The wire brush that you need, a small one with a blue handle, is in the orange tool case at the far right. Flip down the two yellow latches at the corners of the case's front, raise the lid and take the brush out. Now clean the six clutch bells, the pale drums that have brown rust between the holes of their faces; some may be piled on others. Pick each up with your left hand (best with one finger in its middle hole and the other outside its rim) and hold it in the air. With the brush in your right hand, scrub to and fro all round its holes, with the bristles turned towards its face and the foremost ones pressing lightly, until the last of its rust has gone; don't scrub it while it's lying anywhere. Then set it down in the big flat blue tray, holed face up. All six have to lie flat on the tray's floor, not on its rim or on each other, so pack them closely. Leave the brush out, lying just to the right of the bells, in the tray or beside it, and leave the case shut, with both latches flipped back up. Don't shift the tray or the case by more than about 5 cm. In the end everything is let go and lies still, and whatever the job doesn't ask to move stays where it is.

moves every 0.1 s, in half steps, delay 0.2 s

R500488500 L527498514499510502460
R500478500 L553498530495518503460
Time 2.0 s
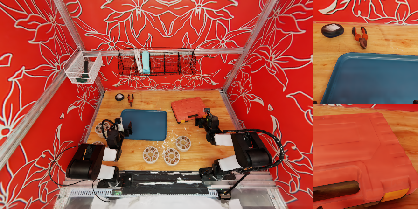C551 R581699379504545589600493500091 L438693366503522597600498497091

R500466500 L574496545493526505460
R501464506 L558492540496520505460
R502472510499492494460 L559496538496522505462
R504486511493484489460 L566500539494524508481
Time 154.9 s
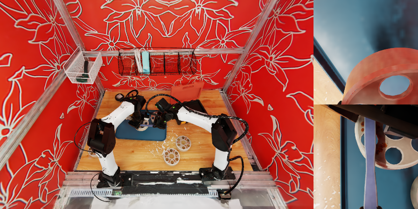C551 R491687354446584507512500599012 L464696357500600500548500588041

R511526465492498488490
R513518487496500492490
R515510513498502496490
R519518490496500492490
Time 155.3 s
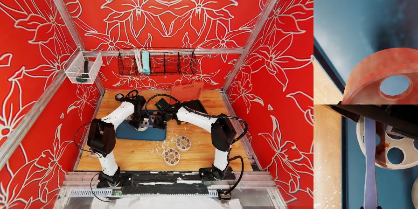C551 R491687353447584506511500599012 L464696357500600500547500588041

R516526462492498488490
R517518480495500493490
R521510507498502496490
R522518482495500491490
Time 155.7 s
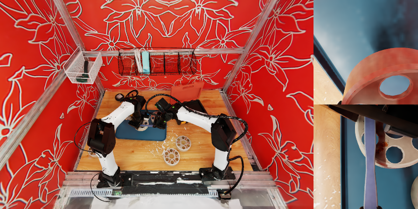C551 R491687354447584507512500599012 L464696357499600500546500589041

R522526451492498488490
R536506460493498489490 L502498501500516500490
R555484478495498493490 L502498501500532500490
R553488492498500496490 L500498503500548500490
R545498506502500501490 L500498503500558500490
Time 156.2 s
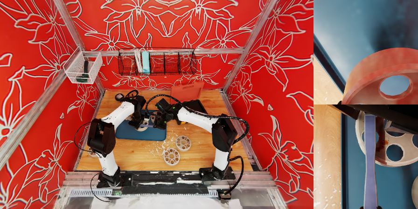C551 R493687352448585506511500599012 L464696357499600500550501587041

R531512497502500501490 L500498503500554500490
R518520484498498499490 L503498503500548500490
R521524471495496493490 L503498503500534500490
R529528462493496489490 L503498503500522500490
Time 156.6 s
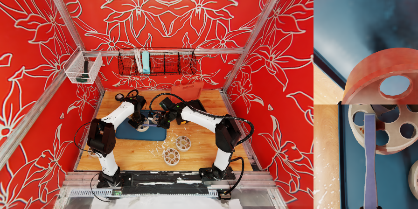C551 R497687354448585507513500599012 L464696357499600500566501575041

R533526460493498489490 L502498501500514500490
R533526460493498489490 L502498501500510500490
R520514482496500492490 L502498501500508500490
R506506502500500497490 L502498504501506498490
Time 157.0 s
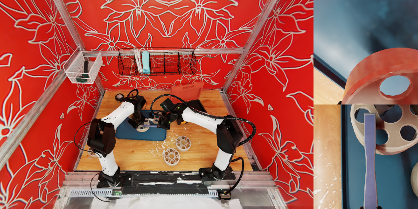C551 R498687352446584507512500599012 L464696357499600500573501569041

R518514484495500491490 L502498504
R529524465493498486490 L502498504
R519516480496498492490 L503498503
R510506500498500496490 L503498503
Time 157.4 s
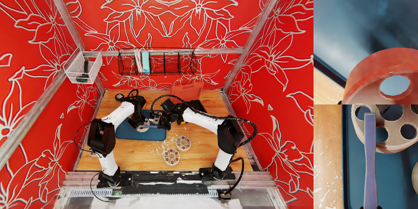C551 R499687352447584507512500599012 L464696357499600500575501567041

R522516482495500491490
R533524460490498487490
R523500478495498493490
R515476497500498500490
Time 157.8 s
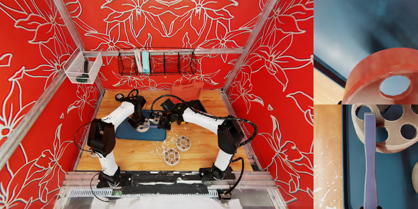C551 R499687352447584507512500599012 L464696357499600500575501566041

R512476502
R521472497503498515490
R532472493506498531490
R526480509506496536490 L500502500500488500490
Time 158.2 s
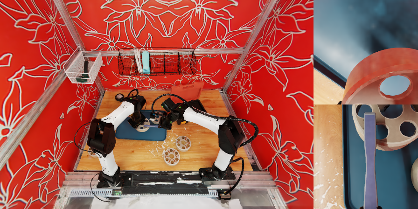C551 R500686352447585506512500599012 L464696357500600500575500566041

R508476528509494536490 L500502500500478500490
R483476543512492536490 L498502499500472500490
R481486523508490525490 L498502499500478500490
R486502514503490518490 L498502499497478500490
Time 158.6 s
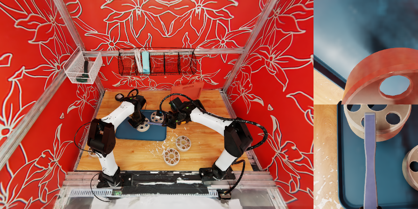C551 R506684357436576511516499599012 L465696358500600501571500570041

R490510510500492516490 L500502497497480500490
R493510512500494516490 L500502497497480500490
R495508512500496513490 L498504496497482500490
R495508509500494513490 L497504495497484500490
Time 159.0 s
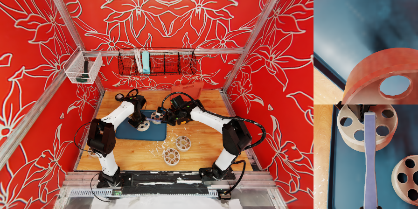C551 R505684361431572511515499599012 L465696358500600501565499576041

R495510506500494510490 L498504496497484500490
R494510508500494510490 L499504494497484500490
R493508505500494510490 L499504494497486500490
R494504501500494510490 L497504495497488503490
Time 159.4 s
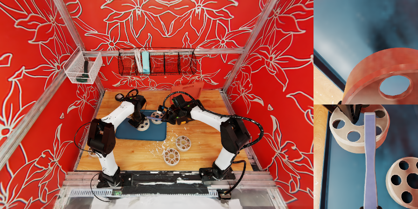C551 R505685364429570511515499599012 L465696358500600501560499580041

R495500496501496508490 L497504495497492503490
R495498493502494507490 L497504495497494503490
R495500491501494506490 L495504496
R496502489499494504490 L495504496
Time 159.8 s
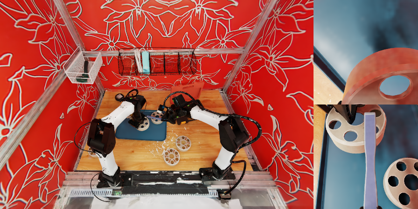C551 R505685365428568511515499599012 L465696358501600501557499582041

R496502489499496504490 L495504496
R498502490 L495504496
R498502493 L495504496
R498498496 L497504497
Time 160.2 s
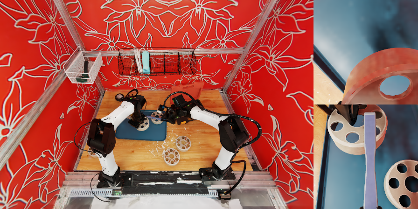C551 R504686365427567510514500599012 L465696358501600501556499583041

R498496499 L497504497
L498504499
L498504499
hold
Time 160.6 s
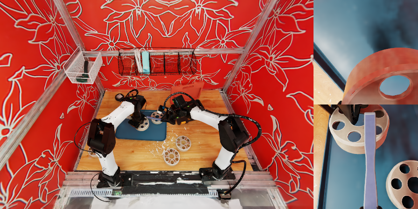C551 R504686364426567509513500599012 L465696357500600500556500583041

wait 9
R527498514 L521504497498512499490
R554498529 L542506493498524499490
R567500535 L553508492498530499490
R574500535 L563506495501536498490
R568496530499494502490 L565500499503536497490
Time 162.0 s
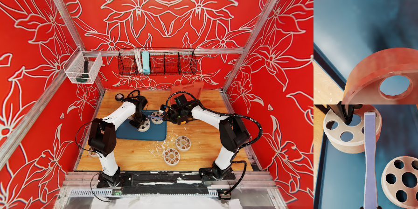C551 R511686369427567512515499599012 L469697356499600499562502579041

R561494527499492502490 L561496504504534495490
R537496518499492502490 L570502503504540495490
R513504503496492499490 L577508501503542497490
R497512495493492499490 L560508503503534497490
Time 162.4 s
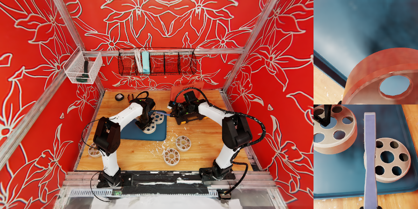C551 R523684375426566515517497599012 L478698354498600499574502567041

R492512494492494501490 L543524504503522497490
R491510498492496501490 L522534508504512495490
R491510498492496501490 L512534510504506495490
R493510499493496499490 L509542505503506497490
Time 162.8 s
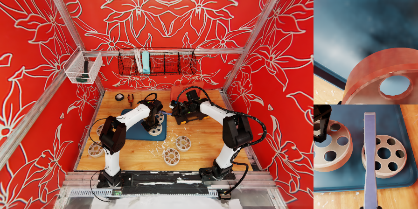C551 R523684374426566513515497599012 L486701354499600500583501556041

R495506496 L507540504
R495502496 L509538505
R497498497 L508530506
L508526506
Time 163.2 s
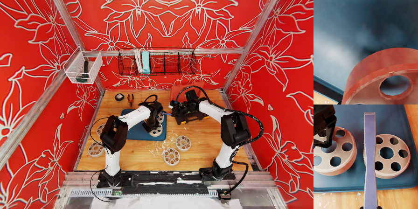C551 R523686374426567510513500599012 L486707354499600500583501556041

L507522504
L506524502
L506526499
L507528498
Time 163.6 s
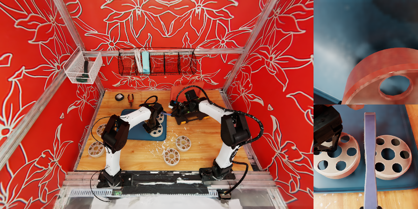C551 R522685374426567509513500599012 L487709355499600501583500556041

L506522499
L506516499
L503510500
L503508500
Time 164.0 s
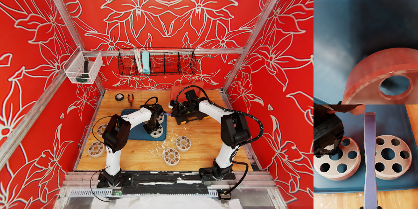C551 R522685374426567509513500599012 L487712355499600500583500556041

L503508497
L503506497
L501504498
hold
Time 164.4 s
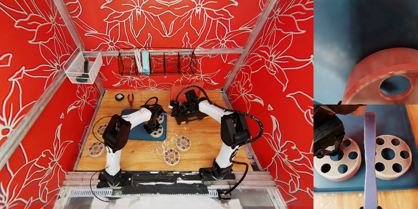C551 R522685374426567509513500599012 L488712355500600501583500555041

hold
hold
hold
R527500514 L501500498497500500520
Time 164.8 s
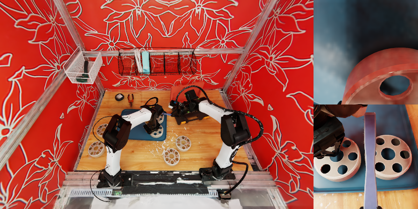C551 R522685374426567509513500599012 L488712355500600501584500554041

R554502529 L501500498497498500520
R555502527 L501500498498498499517
R564502527 L501470498
R556502517 L501440498499500502500
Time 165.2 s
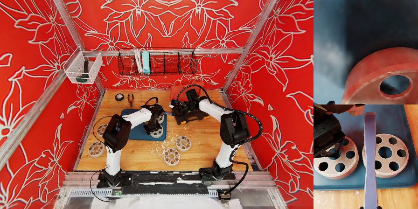C551 R525685377426567510513499599012 L488713355500600501584500554059

R556502517 L500412497
R542502509 L498428493
R554504513 L513442475497514503500
R564502517 L532450464497526503500
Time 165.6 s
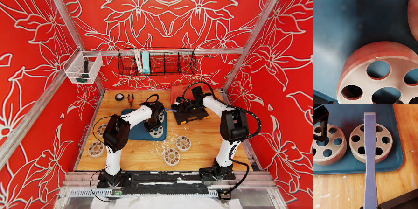C551 R535685383426567511514498599012 L490704357501600502584498554059

R556500517 L537456468499528502500
R540502505 L548470470499534502500
R516504487 L551488467497540503500
R500502482493498502490 L561498464496546505500
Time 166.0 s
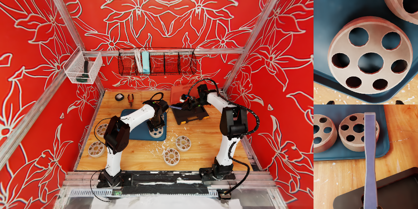C551 R544685388427567513514497599012 L497698352502600502591497542059

R499502486495498503490 L569508464495550506500
R500502487 L570510462495552506500
R500502487 L568508465498552506500
R500502490 L568506465498552506500
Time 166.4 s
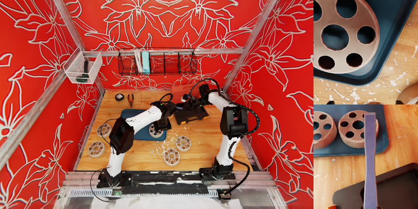C551 R544685387426567512513497599012 L509698348502600502598498519059

R502504491 L568504465498552506500
R501504493 L562506468498548506500
R502504494 L550508471498544506500
R503504497 L536508475496536507500
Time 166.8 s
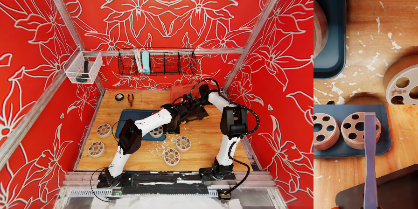C551 R544685386426566510513499599012 L521698343503600502600497495059

L517506486496524507500
L513508487498520506500
L510508488498518506500
L515508489498518506500
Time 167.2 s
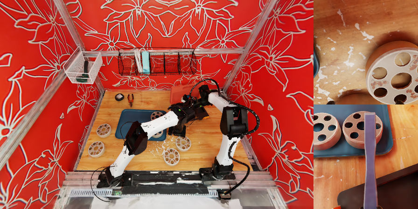C551 R544686386426566509512500599012 L528698340503600502597498478059

L517508488498516506500
L513508487498514506500
L509508489498512506500
L509508489498512506500
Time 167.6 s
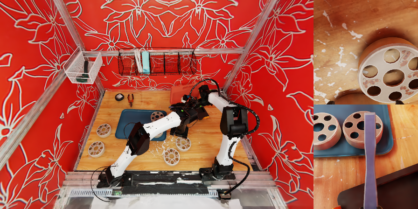C551 R544686386426566509512500599012 L532698339502600502595498470059

L510508490499512504500
L504508493498508506500
L498508493498506506500
L497508497
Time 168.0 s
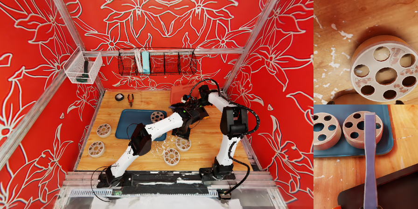C551 R544686386426566509512500599012 L534698337502600502593499464059

L494508498
L496508499
L496508499
L497508500
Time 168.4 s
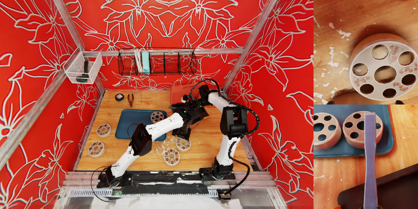C551 R544686386426566509512500599012 L534698337502600502593499463059

L497506500
hold
hold
hold
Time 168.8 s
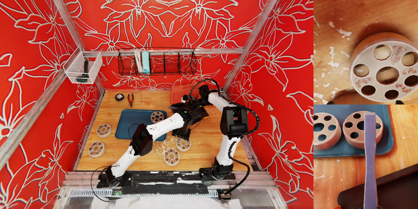C551 R544686386426566509512500599012 L534699337500600501593500463059

L499522502
L499540502
L499544502
L502538504
L508528506505502494500
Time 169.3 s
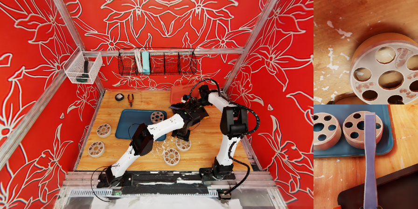C551 R544686386426566509512500599012 L533705336497600499593502463059

L505528507504502495500
L503516505
L505508507504500495500
L503512505
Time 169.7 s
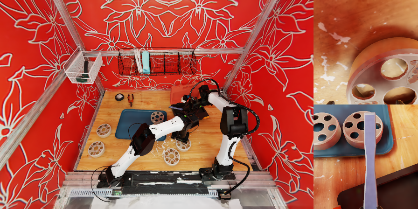C551 R544686386426566509512500599012 L533710337498600499592502462059

L500516503
L499518502
L497520503
L499518502
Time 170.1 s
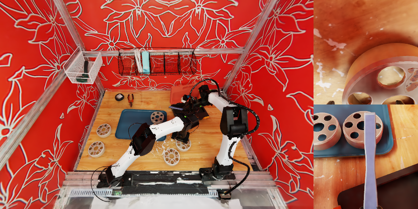C551 R544686386426566509512500599012 L534711337499600500592501462059

L499512502
L497508503
L497506503
L496506502
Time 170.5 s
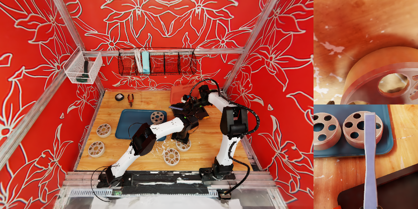C551 R544686386426566509512500599012 L534713337500600500592501462059

L496506502
L496504502
L499500502
hold
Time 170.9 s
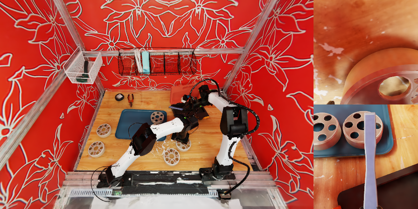C551 R544686386426566509512500599012 L534714337499600500592501462059

L500498500501500498460
L497498500501500498460
L497496500501500498478
L498496499500500500479
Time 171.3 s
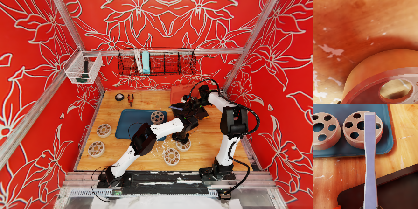C551 R544686386426566509512500599012 L534714337499600501592501462042

L498496499500500500479
L498466499500500497490
L498436499501500496490
L498408499502500494490
L494382501503502490490
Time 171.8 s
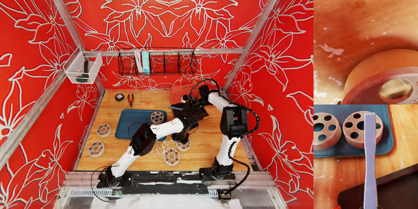C551 R544686386426566509512500599012 L533714337499600501592501462042

L492362506507502485490
L486358504507502482490
L461378509506502484490
L438406516507504485490
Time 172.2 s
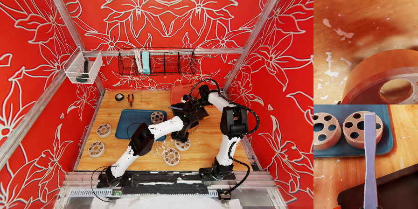C551 R544686386426566509512500599012 L531706336497600500592503461042

L416434517505504488490
R481498479 L414456517503506490490
R462498461 L425464521505508488490
R446498445 L433466522506510487490
